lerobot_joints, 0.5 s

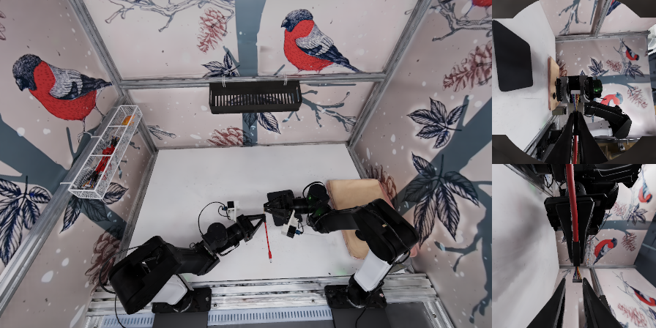R joints 26 102 36 64 -64 -92, 269 -5 183, -2 100 -1, 1 1 100, 25. L joints -45 81 13 69 15 -87, 226 18 185, 51 -86 0, -4 -3 100, 7. Camera -101 73 891, 64 0 -77, -2 -100 -1
{"right_j1.pos": 25.8, "right_j2.pos": 102.0, "right_j3.pos": 35.8, "right_j4.pos": 63.7, "right_j5.pos": -64.0, "right_j6.pos": -91.7, "right_grip.pos": 27, "left_j1.pos": -44.7, "left_j2.pos": 81.5, "left_j3.pos": 12.5, "left_j4.pos": 69.1, "left_j5.pos": 14.9, "left_j6.pos": -87.1, "left_grip.pos": 8}

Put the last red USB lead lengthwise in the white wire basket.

{"right_j1.pos": 18.0, "right_j2.pos": 99.5, "right_j3.pos": 31.7, "right_j4.pos": 63.8, "right_j5.pos": -71.6, "right_j6.pos": -92.7, "right_grip.pos": 28, "left_j1.pos": -41.7, "left_j2.pos": 74.6, "left_j3.pos": 15.0, "left_j4.pos": 55.2, "left_j5.pos": 16.7, "left_j6.pos": -83.9, "left_grip.pos": 0}
